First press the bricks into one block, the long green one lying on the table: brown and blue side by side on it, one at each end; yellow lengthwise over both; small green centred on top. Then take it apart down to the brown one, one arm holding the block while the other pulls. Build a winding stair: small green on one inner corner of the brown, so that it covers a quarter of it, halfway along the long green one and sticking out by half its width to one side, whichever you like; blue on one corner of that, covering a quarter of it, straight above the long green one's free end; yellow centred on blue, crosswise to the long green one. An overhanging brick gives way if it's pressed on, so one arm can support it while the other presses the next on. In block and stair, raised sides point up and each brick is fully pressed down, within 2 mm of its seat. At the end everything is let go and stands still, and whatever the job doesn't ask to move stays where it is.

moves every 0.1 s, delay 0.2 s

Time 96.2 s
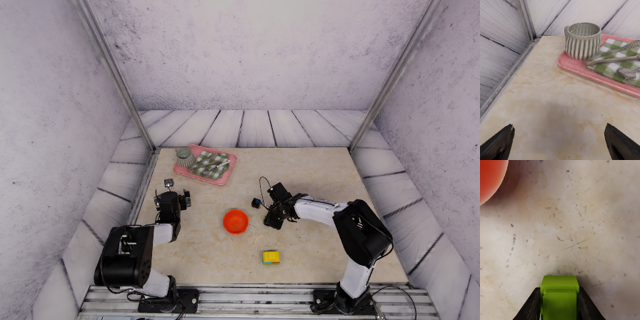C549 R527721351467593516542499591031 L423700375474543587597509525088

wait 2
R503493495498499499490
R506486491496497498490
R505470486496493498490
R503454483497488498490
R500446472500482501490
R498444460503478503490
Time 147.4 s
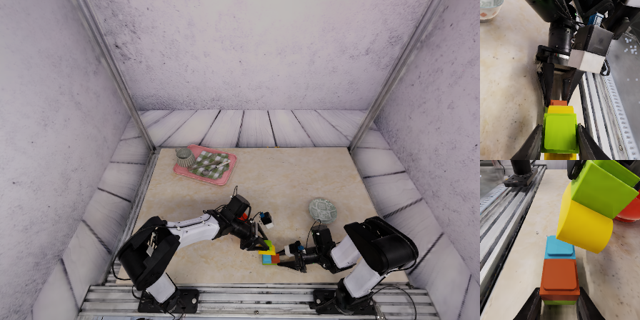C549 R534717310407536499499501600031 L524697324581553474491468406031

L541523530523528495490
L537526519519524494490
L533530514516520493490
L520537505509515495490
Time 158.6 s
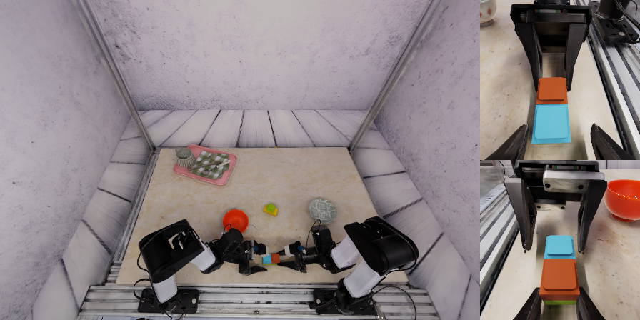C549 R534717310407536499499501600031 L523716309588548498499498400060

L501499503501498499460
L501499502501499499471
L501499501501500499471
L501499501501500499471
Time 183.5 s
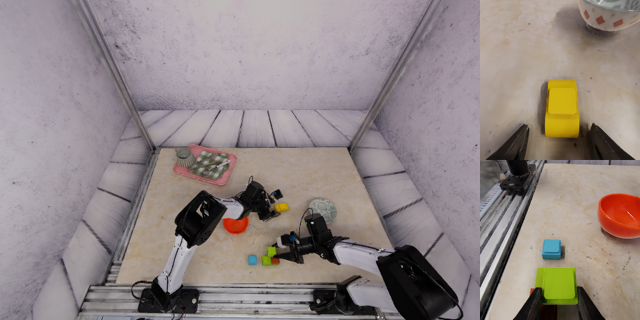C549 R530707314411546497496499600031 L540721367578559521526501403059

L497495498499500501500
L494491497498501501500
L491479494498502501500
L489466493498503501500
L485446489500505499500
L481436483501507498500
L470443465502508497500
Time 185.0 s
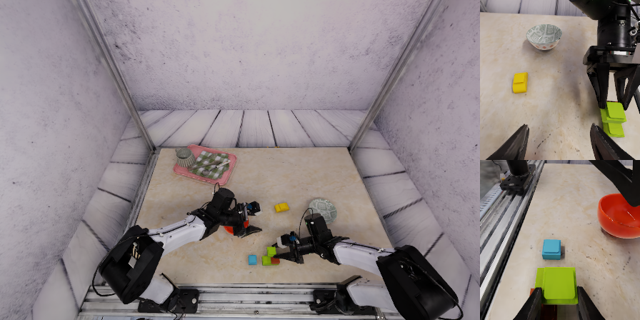C549 R530707314411546497496499600031 L512690331587549510510501401059

L475512434500507498500
L483519450502506497500
L489526466503504497500
L496535487
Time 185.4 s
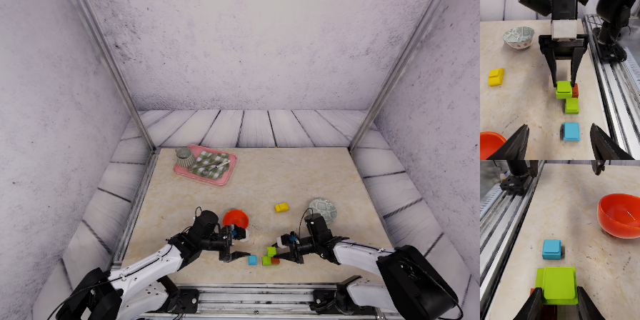C549 R530707314411546497496499600031 L504691311590544506504506400059

L501535503
L504531511501500499500
L502528511501500500500
L500519506501500500500
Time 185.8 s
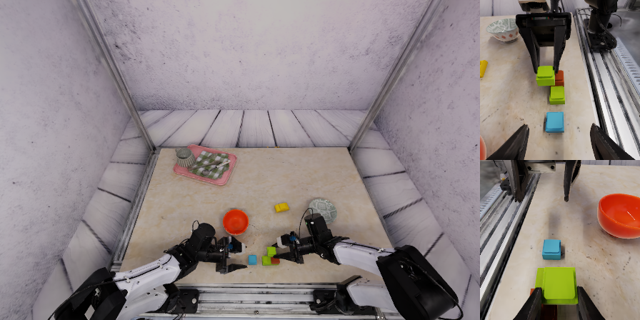C549 R530707314411546497496499600031 L503704309588547503502502400059

L499515503500501500500
L498511499
L497508497
L497504496
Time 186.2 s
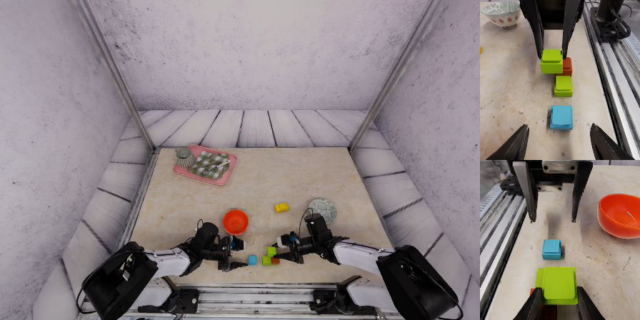C549 R530707314411546497496499600031 L503709311588547503503500400059

L497504496
L496505496
L496506495
L497506495
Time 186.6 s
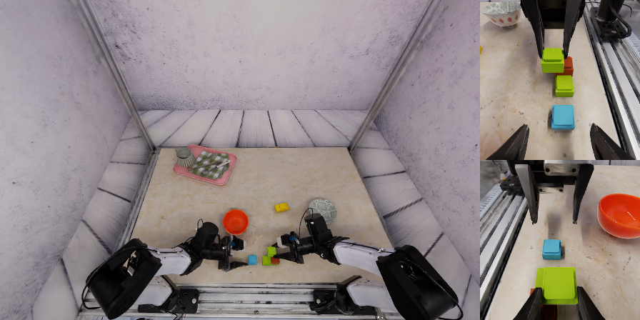C549 R530707314411546497496499600031 L504709312589546503502501400059

L497505496
L498504497
L499502498
L499502499
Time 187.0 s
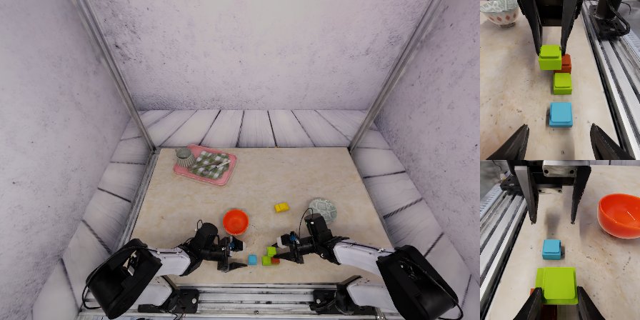C549 R530707314411546497496499600031 L503710311588547502502501400059

hold
hold
L500503502501500500500
L500505504503500498500
L503506505503499498500
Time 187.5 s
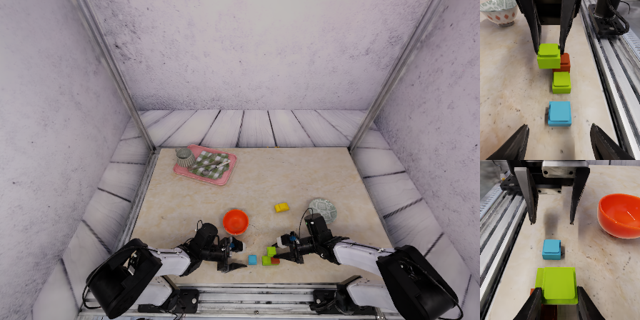C549 R530707314411546497496499600031 L503710310588547502501501400059

L507504505504499497500
L513501506505499496500
L517503507505498496500
L518507506503498498500
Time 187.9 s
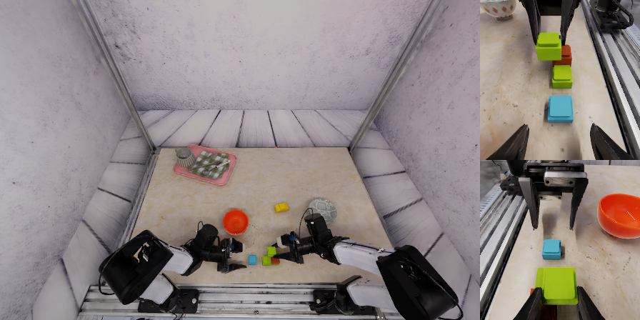C549 R530707314411546497496499600031 L503714311588547501501501400059

L518508507502497498500
L515505508502497499500
L514504508502497499500
L510499508503497499500
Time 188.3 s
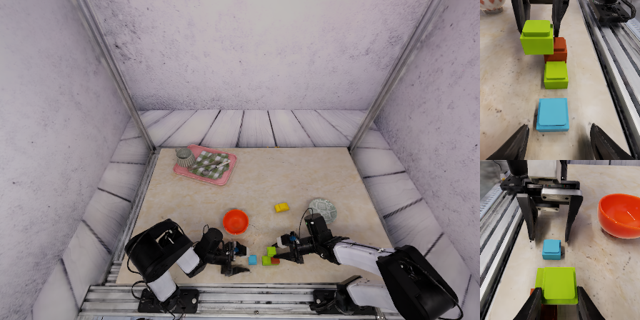C549 R530707314411546497496499600031 L506720309587549499499498400059

L508498508503497499500
L506496508503497499500
L505496508502497499500
L505497507502497499500
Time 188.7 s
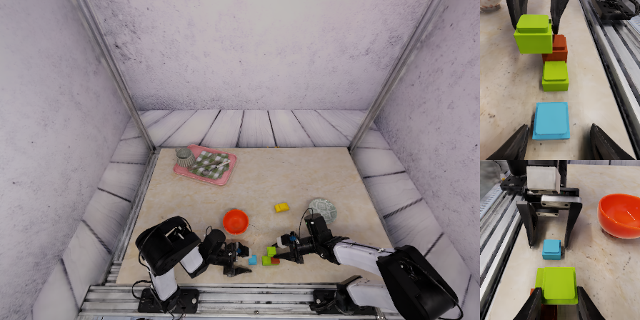C549 R530707314411546497496499600031 L508721309588548499499500400059

L505497507
L504497506502498499460
L503498505501499500460
L501500503500499500460
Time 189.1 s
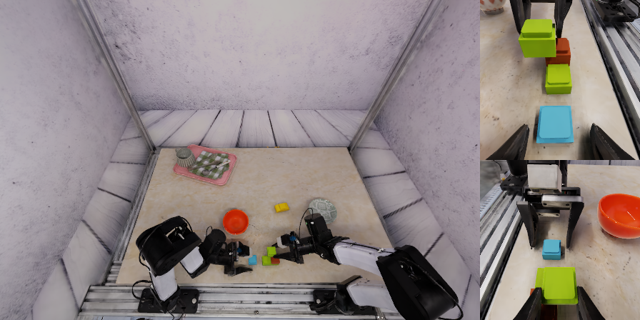C549 R530707314411546497496499600031 L509720310588548501501501400040

L500501501500500500471
L499502499499500501471
L499501499499500501471
hold
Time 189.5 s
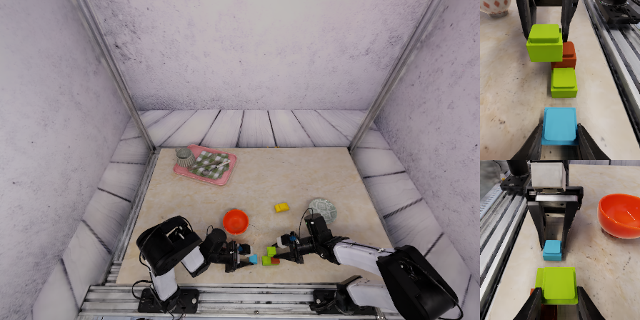C549 R530707314411546497496499600031 L509720311588547502502501400030

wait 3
R499501500499501499490
R499502500
R499503500
R499503500
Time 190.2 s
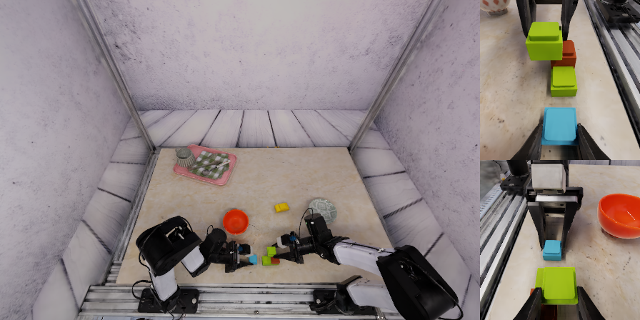C549 R529707314411546497496500600031 L509720311588548502502501400030

R500503500
R500503500
R500504500
R500504500
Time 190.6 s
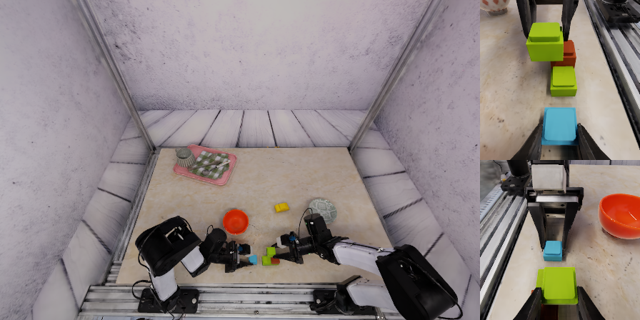C549 R529707314411546496496500600031 L509720311588548502502501400030

R501505500
R502506499
R503508499499501498490
R503508498498501497490
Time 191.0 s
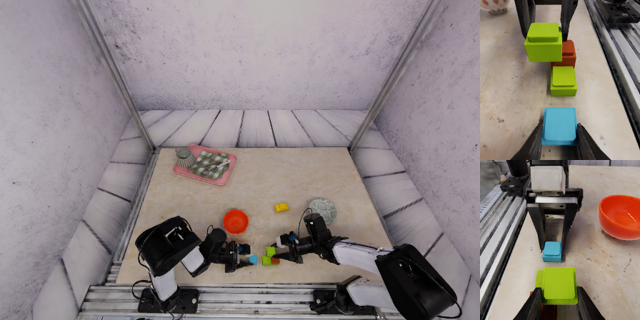C549 R529707314411546497496499600031 L509720311588548502502501400030

R503508498498502497490
R504508498498502497490
R504507498498501497490
R504507497498501497490
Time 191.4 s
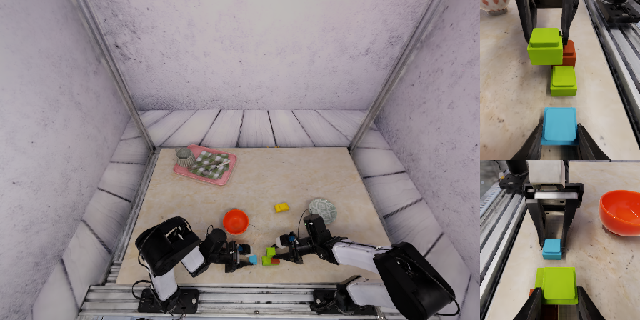C549 R529709314411546497497501600031 L509720311588548502502501400030

R502503498499500499490
R500500500500500500490
R500500500
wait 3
R501498499
R501496498
R500496499
R500496500
hold
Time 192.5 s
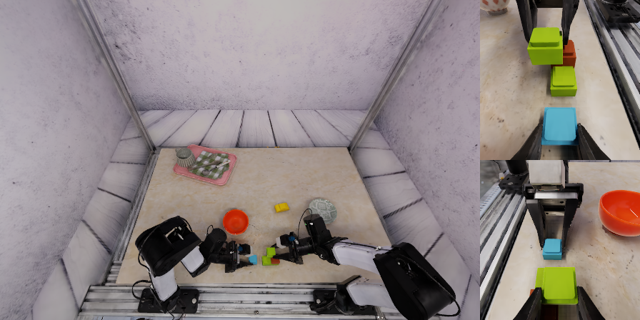C549 R529708314411546497497500600031 L509720311588548502502501400030

R500499500
hold
R500500501
hold
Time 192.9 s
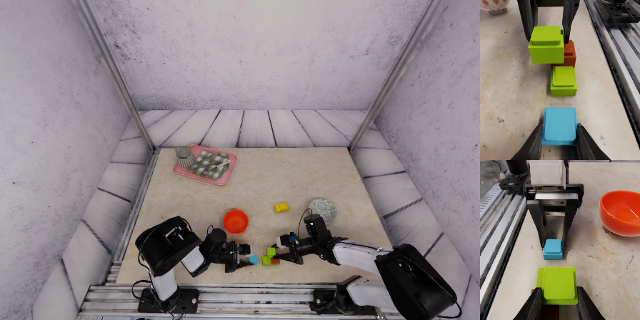C549 R529708313412546497497501600031 L509720311588548502502501400030

hold
R500502500
R501503500
R502505500499500499490
R502507499499501498490
R502506499
R503506499
R501502500
R500499501501500500490
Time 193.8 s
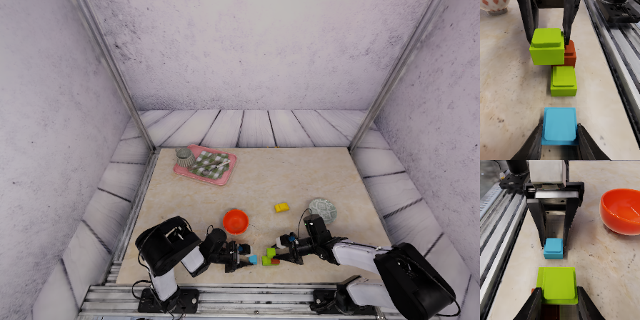C549 R529709313412547496497502600031 L509720311588548502502501400030

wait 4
R501502500500500499490
R503505499499501498490
R506511497497502495490
R509517495495503492490
R507516495496503490490
R506514496498502490490
R505512497498502497490
R505512498497502503490
R507516495495502499490
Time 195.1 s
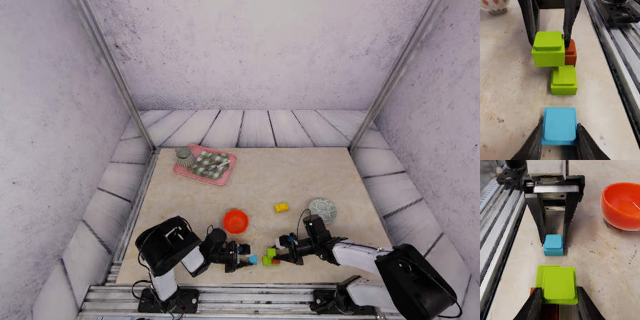C549 R530710313413550497498502600031 L509720311588548502502501400030

R509520492494502492490
R506512494497501493490
R502505498499501497490
R501502499500500499490
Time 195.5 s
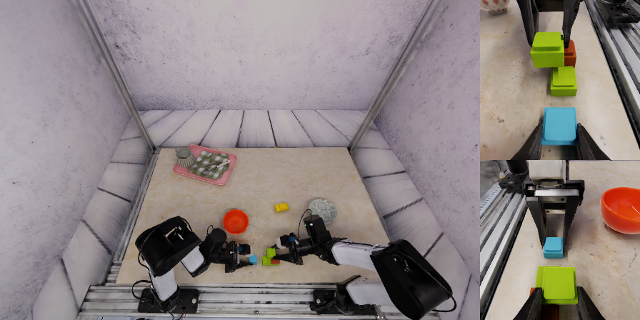C549 R529710313412547496497502600031 L509720311588548502502501400030

R499499501501500501490
hold
hold
hold
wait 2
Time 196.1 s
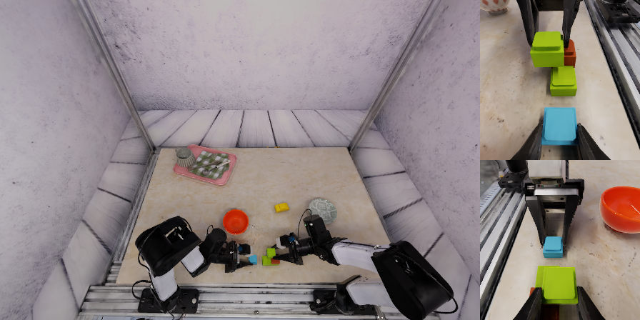C549 R529710313412547497497501600031 L509720311588548502502501400030

hold
hold
R501502498
R501502498
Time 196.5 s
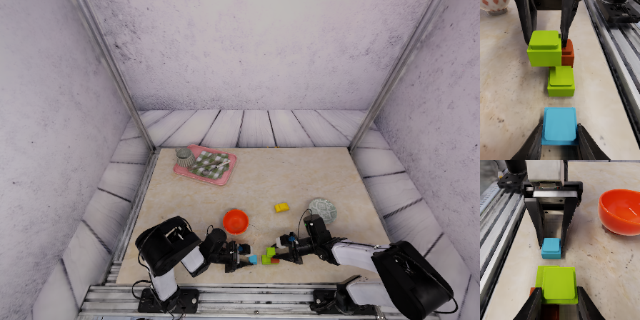C549 R529709314411546498497500600031 L509720311588548502502501400031

R501502498
R501502499 L493500494496500504490
R500501501500500500490 L486500489491500509490
R500502501 L485484488491499509490
R500501502 L485472487492499510490
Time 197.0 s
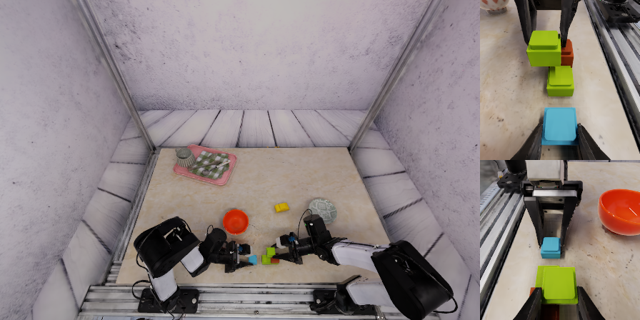C549 R529710314412546497497500600031 L509719310587549502502500400031

L495456497496497506490
L504448508499495503490
L519464508500495502490
L531482504501495501490
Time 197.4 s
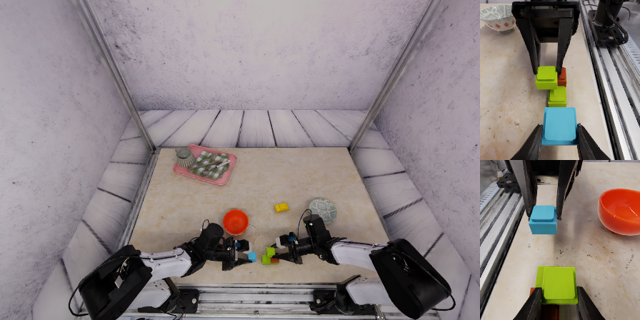C549 R529710314411546497497500600031 L509699311588546504503503400031

L532505502499496502490
L529513508500496501490
L523509516501495499490
L520503517503496498490
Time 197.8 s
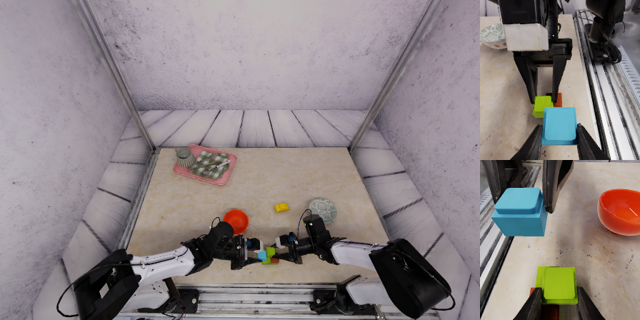C549 R529710314411546497497500600031 L517699308587550501501501400031

L516498513503497497490
L512498509503498497490
L508499506502498498490
L506501505502498498490
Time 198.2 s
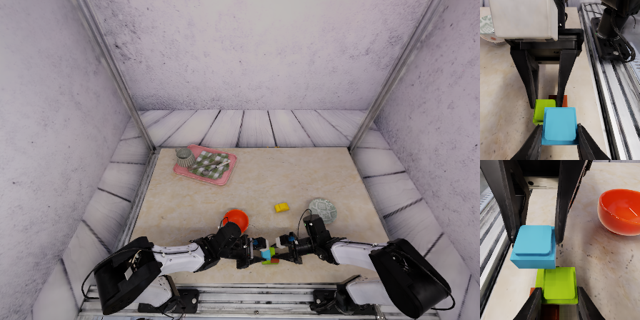C549 R529710314411546497497500600031 L521702310586550503503501400031

L505502505502498499490
L504504504
L503504503
L502504503
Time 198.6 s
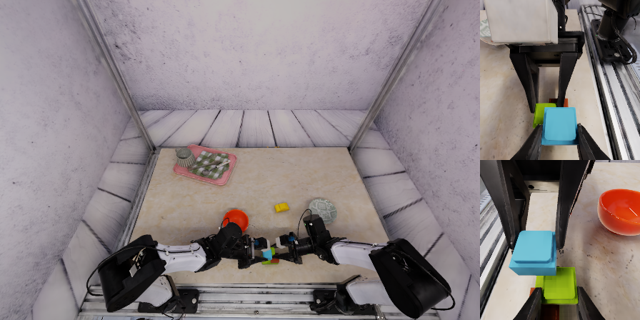C549 R529710314411546497497500600031 L522702310587549503503502400031

L501505503
L500506503
L500506503
L499506502
